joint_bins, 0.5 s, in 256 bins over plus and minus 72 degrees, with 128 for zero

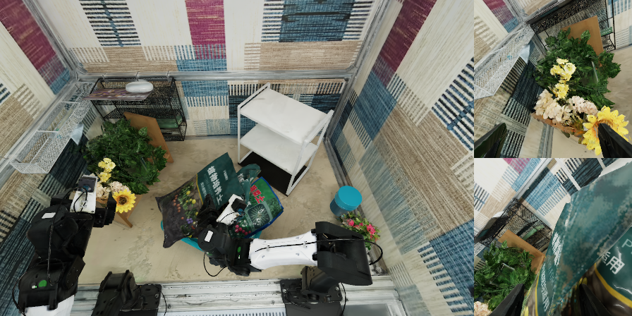R joints 77 87 45 30 72 56, 235 7 245, 99 10 -9, 1 -72 -70, 56. L joints 3 27 54 -42 -12 26, 213 351 349, 92 26 -28, 10 -87 -48, 94. Camera -105 -58 893, 62 -1 -78, -3 -100 -1

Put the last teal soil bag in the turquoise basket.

137 112 115 129 122 125 197 128 128 128 128 128 128 255
